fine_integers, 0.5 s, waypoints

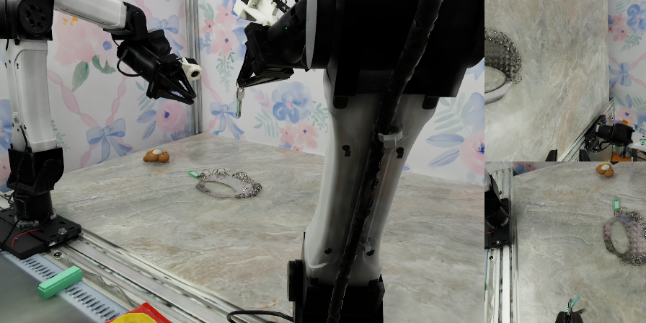R 194 -56 291, 9 81 -59, 97 -19 -11, 2. L 331 208 223, 19 -82 -53, -10 -56 82, 13. Camera -304 -423 361, 76 57 -31, 60 -80 -1
19444,-5576,29101,-18453,-14292,-8345,240,33129,20772,22284,21450,24,2693,1282

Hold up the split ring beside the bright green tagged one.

20969,-7411,27875,-20789,-12882,-7687,0,35459,23619,15467,22867,-844,1859,1250
